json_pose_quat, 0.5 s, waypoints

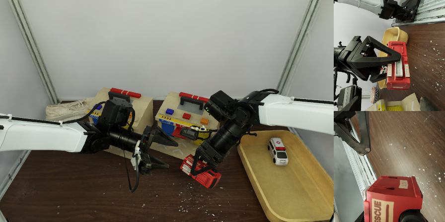R 197 -80 156, -26 59 -76, 68 -44 -58, 48. L 219 3 192, -20 -94 -29, -30 34 -89, 68. Camera -177 16 669, 78 -1 -63, -1 -100 0
{"right": {"position": [0.197, -0.080, 0.156], "rotation": [0.344, -0.849, -0.400, -0.006], "gripper": 0.048}, "left": {"position": [0.219, 0.003, 0.192], "rotation": [0.169, 0.064, -0.801, 0.571], "gripper": 0.068}}

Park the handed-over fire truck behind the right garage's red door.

{"right": {"position": [0.186, -0.076, 0.164], "rotation": [0.371, -0.835, -0.406, 0.012], "gripper": 0.004}, "left": {"position": [0.208, 0.007, 0.178], "rotation": [0.196, 0.057, -0.805, 0.557]}}
